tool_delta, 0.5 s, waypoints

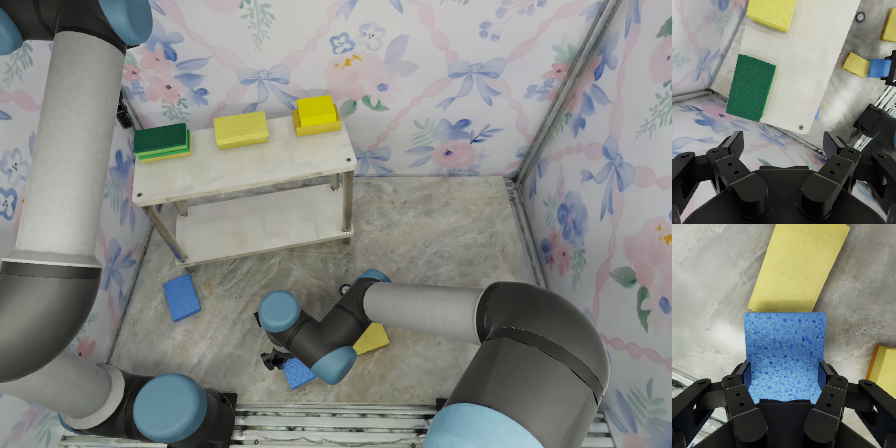R -118 983 294, 0 100 0, 88 0 47, 64. L -417 507 620, 0 100 0, 50 0 -87, 85. Camera 1034, -2 82 57, 100 2 0

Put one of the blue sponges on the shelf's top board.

R638531361500500447488 L500500500500500500499
